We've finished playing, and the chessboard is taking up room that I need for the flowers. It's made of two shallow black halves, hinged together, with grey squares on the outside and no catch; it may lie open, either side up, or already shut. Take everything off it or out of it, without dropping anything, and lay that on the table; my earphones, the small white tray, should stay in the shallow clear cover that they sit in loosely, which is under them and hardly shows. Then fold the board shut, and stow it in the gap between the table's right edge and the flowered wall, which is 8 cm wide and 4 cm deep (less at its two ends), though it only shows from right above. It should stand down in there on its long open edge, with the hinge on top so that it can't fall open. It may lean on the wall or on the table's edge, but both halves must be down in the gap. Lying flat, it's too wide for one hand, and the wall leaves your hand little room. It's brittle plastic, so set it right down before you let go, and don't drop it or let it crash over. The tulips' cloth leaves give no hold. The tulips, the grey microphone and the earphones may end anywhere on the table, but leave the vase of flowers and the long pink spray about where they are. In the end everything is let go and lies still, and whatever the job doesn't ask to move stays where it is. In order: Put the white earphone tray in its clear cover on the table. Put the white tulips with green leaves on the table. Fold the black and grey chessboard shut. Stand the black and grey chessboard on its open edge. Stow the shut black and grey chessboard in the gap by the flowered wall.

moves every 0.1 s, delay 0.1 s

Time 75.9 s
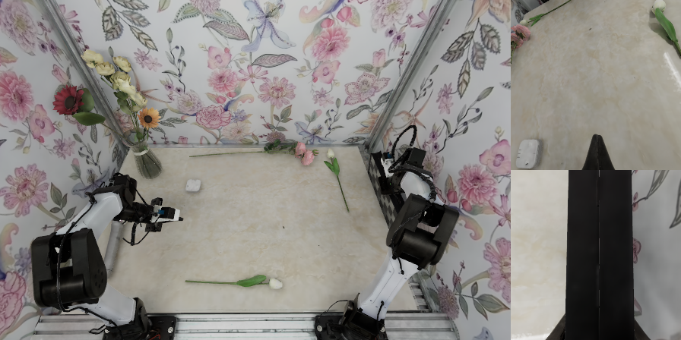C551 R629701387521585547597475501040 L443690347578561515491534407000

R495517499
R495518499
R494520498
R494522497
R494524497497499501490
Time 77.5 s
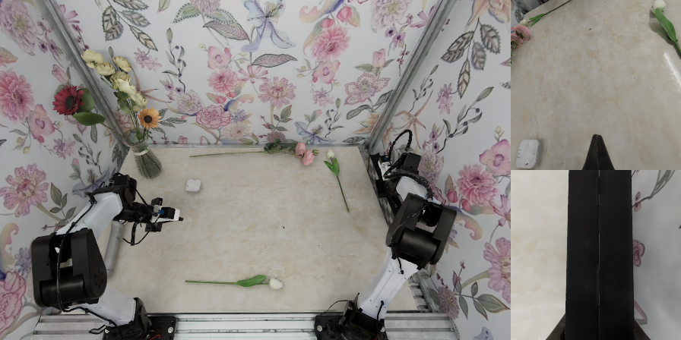C551 R629705388524583550596472501040 L443690347578561515491534407000

R495516495497500504490
R495516495497500504490
R495515495497500503490
R495515495496500504490
R495515494496500504490
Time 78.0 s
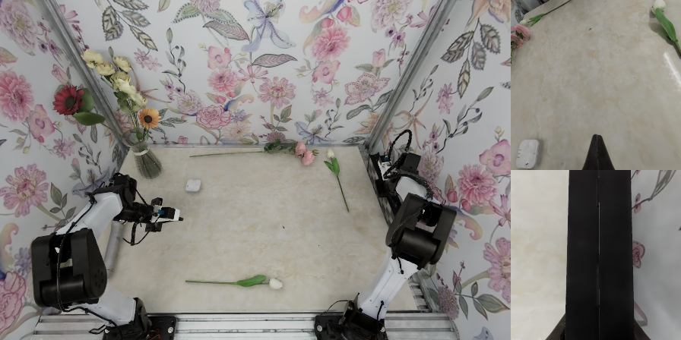C551 R629705389524583550596472501040 L443690347578561515491534407000

R495515494496500504490
R496515494496500504490
R498507497498500502514
R500500499499500500500
R500500499499500500514
R500500495
R499500494497500500500
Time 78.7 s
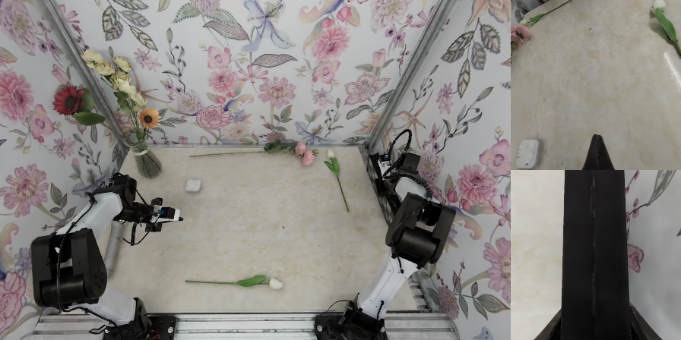C551 R630705390524582552596472500053 L443690347578561515491535407000

R499501492496500500500
R498502491496500501500
R498502491495500501516
R498502491495500501516
R499502492496500500508
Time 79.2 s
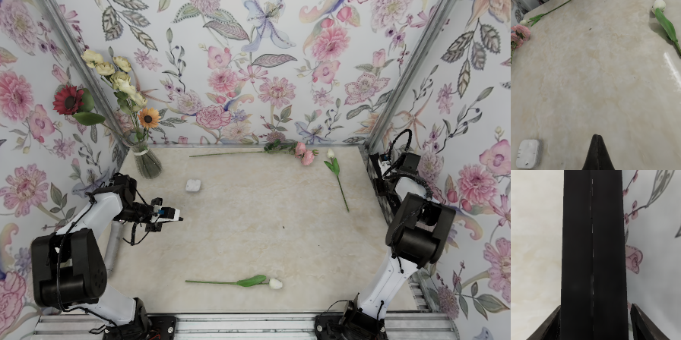C551 R630705390524582552596472500065 L443690347578561515491535407000

R500499495
R501497497
R502497499
R498482500
R494469501
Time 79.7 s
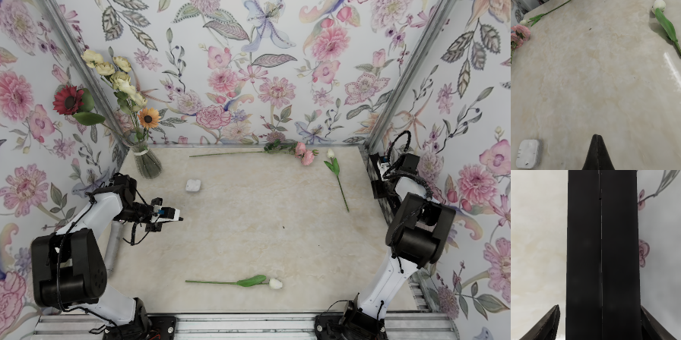C551 R629706388523584549596473501069 L443690347578561515491535407000

R490455502
R489443504503500499500
R486442501504500499500
R483449497503501500500
R474464490
